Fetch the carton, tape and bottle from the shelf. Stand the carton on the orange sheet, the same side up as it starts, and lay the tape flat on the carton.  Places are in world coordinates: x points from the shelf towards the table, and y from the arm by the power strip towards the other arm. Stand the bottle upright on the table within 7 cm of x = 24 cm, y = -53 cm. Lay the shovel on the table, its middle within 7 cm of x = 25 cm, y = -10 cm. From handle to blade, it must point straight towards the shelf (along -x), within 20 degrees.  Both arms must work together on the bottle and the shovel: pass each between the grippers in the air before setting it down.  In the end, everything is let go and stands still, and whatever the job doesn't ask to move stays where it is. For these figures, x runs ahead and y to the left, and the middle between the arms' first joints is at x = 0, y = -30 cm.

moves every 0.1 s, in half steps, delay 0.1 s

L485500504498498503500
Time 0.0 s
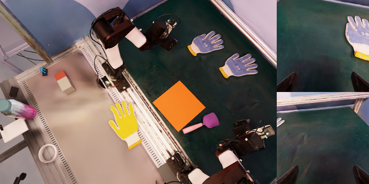C573 R639708269579545541545501411098 L548715399567556549565489425099

L471498507496496507500
L447496510492492512500
L426488517490488515500
L409490516488488521500
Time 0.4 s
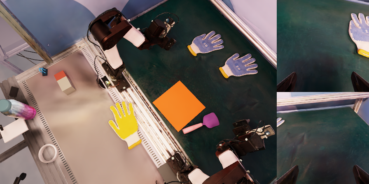C573 R639708269579545541545501411098 L543714401563560550568488428099

L402500509486488524500
L425508500485494522500
L426508496485494522500
L421504495484494523500
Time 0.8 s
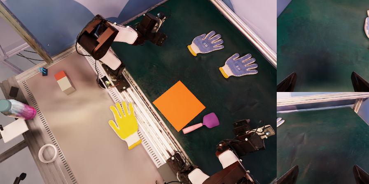C573 R639708269579545541545501411098 L530714403553568550575490434099

L430494501488494518500
L427486501489494517500
L425484500489494517500
L426482498490492515500
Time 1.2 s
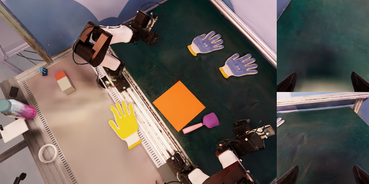C573 R639708269579545541545501411098 L518715403544575548579492439099

L424480494489492517500
L419480491487492515500
L412480491486492517500
L411480486487492515500
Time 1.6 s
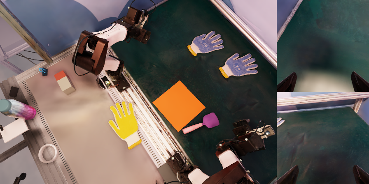C573 R639708269579545541545501411098 L505713404535581547585495447099

L414482478485492514500
L416482474484492513500
L441484480488498511500
L442484478489498509500
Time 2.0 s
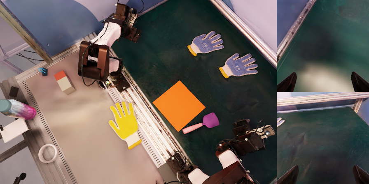C573 R639708269579545541545501411098 L489711402523587544590498457099

L436482473489496509500
L426478474489492509500
L424476473489492509500
L426478467487492508500
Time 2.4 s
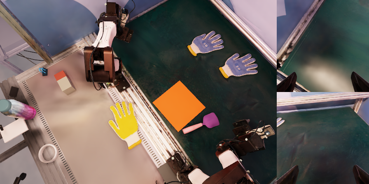C573 R639708269579545541545501411098 L478710399517590541593499463099

L434482465488494507500
L436482462488494504500
L435482461488494504500
L444484465491496503500
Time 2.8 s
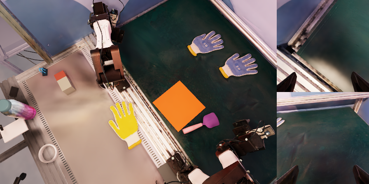C573 R639708269579545541545501411098 L464709394509593536597501475099

L446486461489494502500
L444490457487492501500
L451488462490494500500
L450488459490494500500
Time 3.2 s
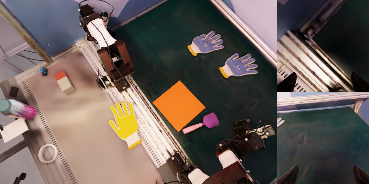C573 R639708269579545541545501411098 L454709389504595532599502483099

L448488455491492499500
L455488460491492499500
L454488457492492497500
L450486452492490497500
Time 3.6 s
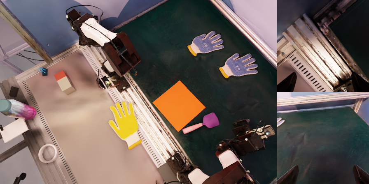C573 R639708269579545541545501411098 L444708382500596528600502493099

L454486454492490497500
L455484453492490497500
L455484448493488496500
L457486446493486496500
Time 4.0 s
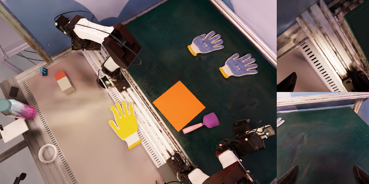C573 R639708269579545541545501411098 L434707374497597525600502505099

L457484442493486496500
L458484440493486496500
L456482436493484496500
L457480432494484494500
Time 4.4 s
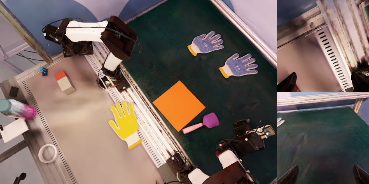C573 R639708269579545541545501411098 L426706366495597522599501516099

L459478429493482493500
L460478427493482493500
L477482445494488494500
L480482443496488492500
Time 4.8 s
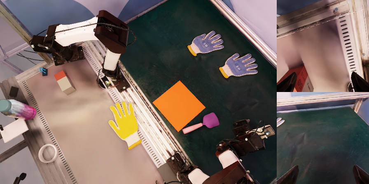C573 R639708269579545541545501411098 L416704354492598519595501531099

L479480438498484492500
L470478427498480492500
L479482442497486493500
L486482449498488492500
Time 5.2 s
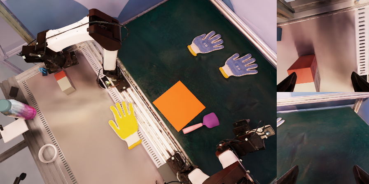C573 R639708269579545541545501411098 L409702344490598517591502542099

L493484457498490492500
L493482454498488492500
L495486461500490493500
L498486467501492491500
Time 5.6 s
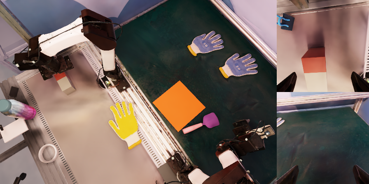C573 R639708269579545541545501411098 L405700337490598516588502548099

L505490479501496491500
L507490483501498491500
L508490484501498491500
L508490481500496493500
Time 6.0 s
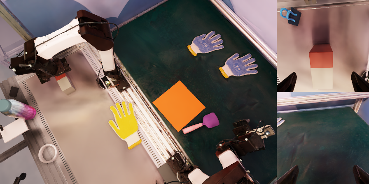C573 R639708269579545541545501411098 L404699334490598516586501550099

L508490481500496493500
L507490483500496493500
L506490485502496494500
L508492488503498492500
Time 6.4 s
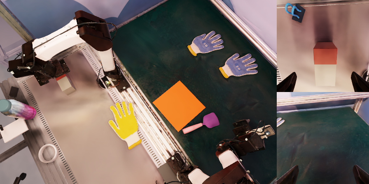C573 R639708269579545541545501411098 L403699331489598515585501553099

L512494493503500492500
L513494499503500492500
L513494499502500494500
L513494499502500494500
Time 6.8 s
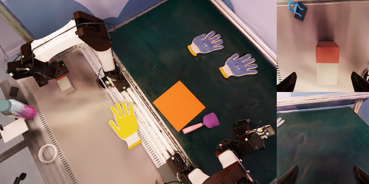C573 R639708269579545541545501411098 L402699331490598515585501553099

L513494499502500494500
L512494501502500494500
L507496500
L506498502
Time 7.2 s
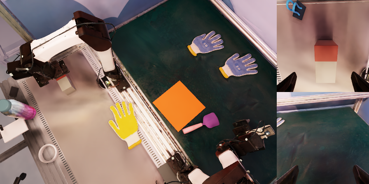C573 R639708269579545541545501411098 L404698331492598515585499553099

hold
hold
hold
hold
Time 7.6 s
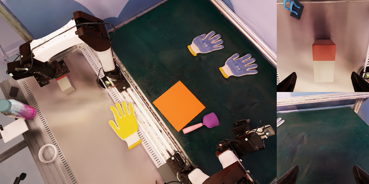C573 R639708269579545541545501411098 L404698331493598516585497553099

hold
R493504503499500504500 L503520492492500497500
R486506507496500509500 L508538488487500494500
R473512511493502517500 L511562488487500491500
R464508517493502522500 L512584493487500491500
R459500518493504524500 L505584496492500494500
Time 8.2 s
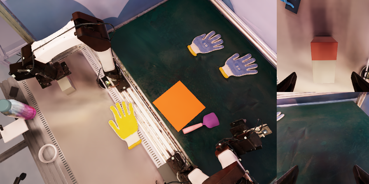C573 R634712270575552541547501412098 L406704329497599511584496553099

R455502513493508529500 L497574501493500500500
R447510507488508533461 L490554500495500504500
R442514504486510534461 L492544502
R436514498483510536480 L493530503
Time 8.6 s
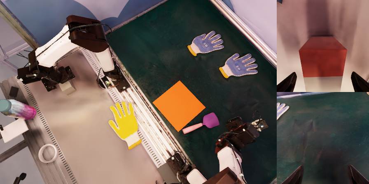C573 R627712275567563539547504412060 L406713328498600509585497553099

R433512496483510536500 L497522505
R428508492483512536500 L501516506
R422506491481512538500 L506514506
R417504487479512539500 L507514507499498497460
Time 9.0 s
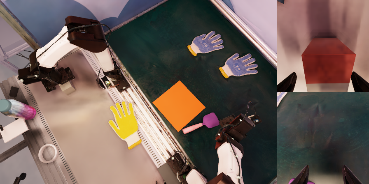C573 R616713277555577533546506411060 L405714328496600509585499553099

R413500482477512538500 L509514508499498497460
R408496479477512538500 L506510506499498497460
R401494474474512538500 L503506502498498499476
R430494472478512529500 L500502500500500500485
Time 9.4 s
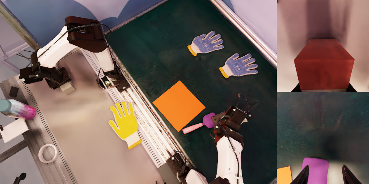C573 R603713279540588525544506410060 L406715329498600509585497553051

R428492471478512529500 L500488500500500500487
R424494470477512530500 L500476500500500500487
R422494476478508529500 L500470500500500500487
R429494476478508529500 L498458499
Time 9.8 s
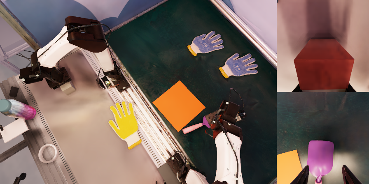C573 R593710278530594519541505409060 L406715329498600509585497553050

R438498470478510526500 L496448499
R444496472480508523500 L491442499
R450496474482506519500 L491444499
R459496475484506516500 L496450499
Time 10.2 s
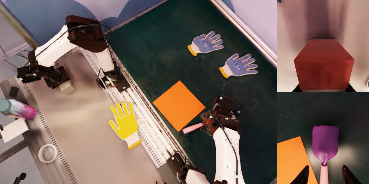C573 R585709277521597513538504408060 L406712329499600509584496553050

R470498477485506512500 L497456501
R473498479486504510500 L497456501498500506490
R475496480486504510500 L494454501500500507490
R473494482486504510500 L493452500499500509490
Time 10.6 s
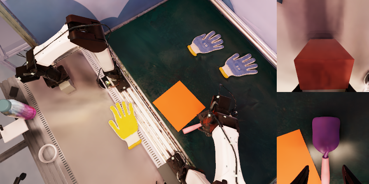C573 R582709277517598510537503407060 L407710329501600509584494554050

R473494482488504511500 L491450499499502509490
R475494480486502510500 L493452500499502509490
R480496479487502508500 L493456500499502509490
R485498480488502507500 L493462500500502507490
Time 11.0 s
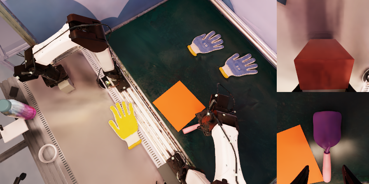C573 R580708277514599508536502407060 L407708329501600509584495554050

R488498482489502505500 L493464500500502507490
R491498482491500503500 L493464500499502509490
R491498482491500503500 L493470500499502509490
R491498482491500503500 L497482501
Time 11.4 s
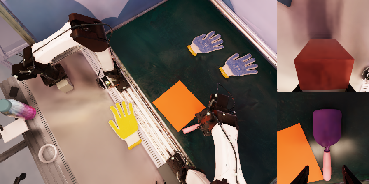C573 R579708276513599507536502407060 L406704329498600508584498554050

R493498486492500502500 L499494502
R494498491
R497500493
R501500496
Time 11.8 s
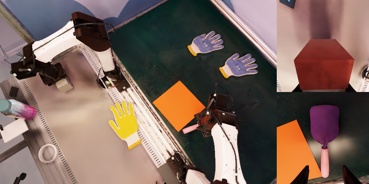C573 R578708275512599504536499407060 L406703329497600508584498554050

hold
hold
hold
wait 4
R502508504499500504500 L511498519499502497490
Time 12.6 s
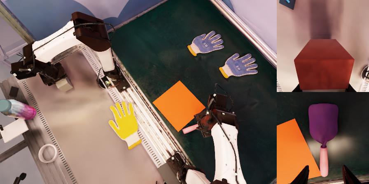C573 R578708274512599503536499407060 L406703329497600508585498553050

R502514504496500509500 L521492541499504497490
R499524504494500515500 L536488561498508496490
R497528505495498521500 L554484570496506495490
R494530506496498524500 L567486569496504492490
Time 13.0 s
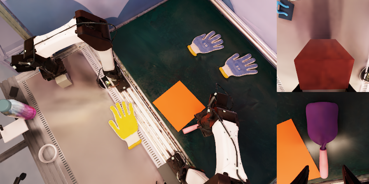C573 R578711274507600499535496406060 L407701338495600508589500546050

R492532509498496521500 L573492567495502489490
R492536509500496517500 L575494560495502489490
R492538509503496514500 L577496557492500490490
R493532503502496511500 L563500535492496490490
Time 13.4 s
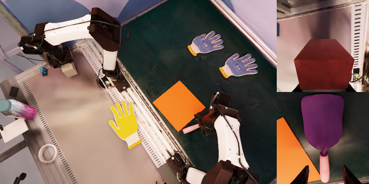C573 R578715275500600497535497406060 L414698349496600508592500540050

R492534497502496508500 L562502533492496490490
R490534493500496507500 L569504534491498492490
R491536492500498507500 L571502538491500492490
R491534492498498506500 L580500539493502493490
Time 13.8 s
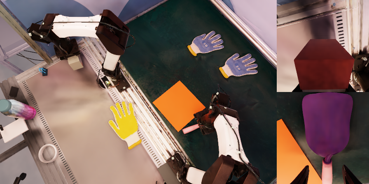C573 R578720276498600498536498407060 L424696360498600508594499533050

R493530493 L580500535492500494490
R493524493 L571506524490498493490
R492518490 L573506520490498493490
R491514489 L575508517489498495490
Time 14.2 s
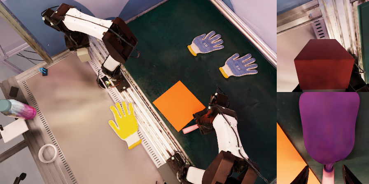C573 R578722277498600498535499407060 L434694368499600508597499526050

R492512487 L561510510491498496490
R492512487 L564508505491498496490
R492512487 L568510503489498498490
R493510488 L581510509489502498490
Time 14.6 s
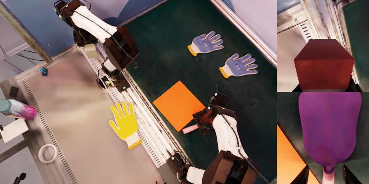C573 R578723276497600497536499407060 L445693373500600507598498518050

R494506494 L582510504489502498490
R497502498502500501460 L575512496489498498490
R498502499502500501460 L572514493490498500490
R500500500500500500460 L568514488489498502490
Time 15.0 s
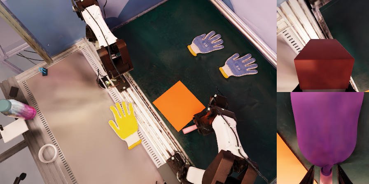C573 R577724275496600497536499407031 L457693377502600507600497508050

R502498501501500498479 L566512489491496503490
R502478501501500498481 L561512485491496503490
R502460501501500498481 L559514484492496504490
R502434504501500498481 L557514480492496504490
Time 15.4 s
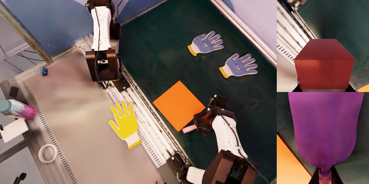C573 R577724275496600497536499407020 L471693377504600506600496498050

R503408507 L556514478493496507490
R502410504 L555512477493494507490
R498424496 L555512477494494508490
R505448475 L555512477494494508490
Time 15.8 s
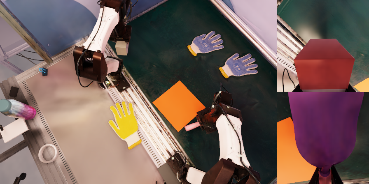C573 R578712277497600499536501407020 L485693374506600503599495488050

R513458463 L556512478496496509490
R526458450 L561508478499496509490
R533456445 L564506480502496508490
R526462450 L568502481506494506490
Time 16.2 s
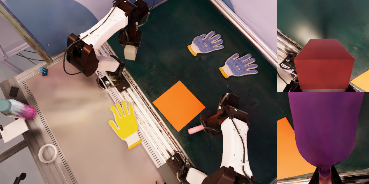C573 R582708271496600498534500406020 L497694368503600498598497479050

R518470459 L569500479508494506490
R507480471497494501490 L549500488509490504490
R502486482 L549502485509490504490
R500488490 L553502478509492504490
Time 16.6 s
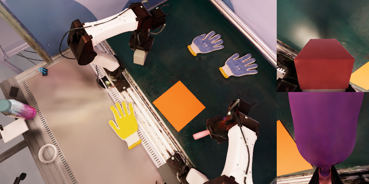C573 R584705266495600497535499406020 L507695363503600499597497475050

R499488494 L553502475508496506490
R499488494 L558504472508496503490
R499488497 L557504469508494503490
R501490498 L563506460509496504490
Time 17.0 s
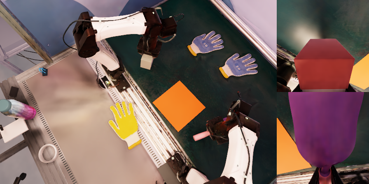C573 R584705265495600497536499407020 L517695355501600499595499469050

R502494501 L545504477509494501490
R503496502 L543506476509492501490
R505496503 L542508470511492502490
R504498505 L555510455511498502490
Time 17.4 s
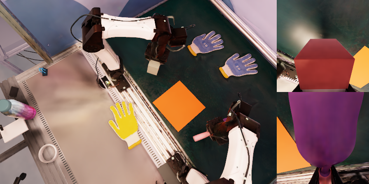C573 R584704265495600497536499407020 L525696348500600499594500467050

R503498502 L545510465511496502490
L543508469510494500490
L542508463512494501490
L549512453512498501490
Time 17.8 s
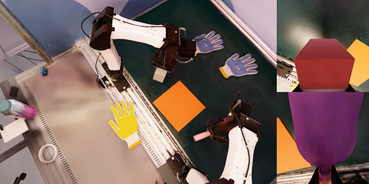C573 R584704265496600497536499407020 L533697339500600500593500463050

L540512462510496500490
L539514464510496500490
L540514459512496501490
L548516450512496501490
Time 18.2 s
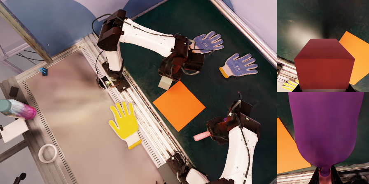C573 R584704265496600497536499407020 L540699329500600501592500460050

L537516460510496500490
L533518462511496498490
L534518458511496498490
L542520449511496498490
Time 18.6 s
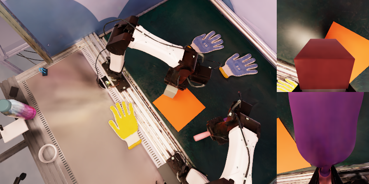C573 R584704265496600497536499407020 L546701319500600502591500458050

L534518458511496498490
L528518466511496498490
L521516476511496498490
L523514477511496498490
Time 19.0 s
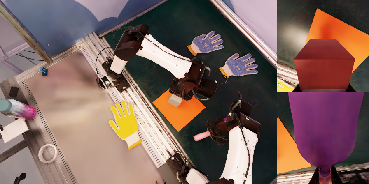C573 R584704265496600497536499407020 L551704310501600502590500455050

L520516482513496499490
L516514487513496499490
L511512498513494499490
L508510503511494498490
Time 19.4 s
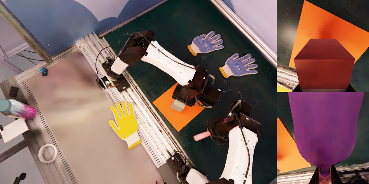C573 R584704265496600497536499407020 L554706304502600502589499454050

L507508504511494498490
L509510501511496498490
L511510498511496498490
L508512498511496498490
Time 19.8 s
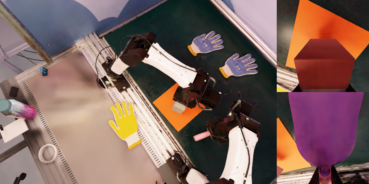C573 R584704265496600497536499407020 L555706302502600503589499454050

L508510503511496498490
L504508508510496500490
L504506512510496500490
L503506514510496500490
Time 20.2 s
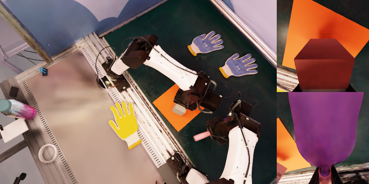C573 R584704265496600497536499407020 L556707300503600503589499454050

L502506516512496501490
L502506516512496501490
L500506514510496500490
L497504512507498500490
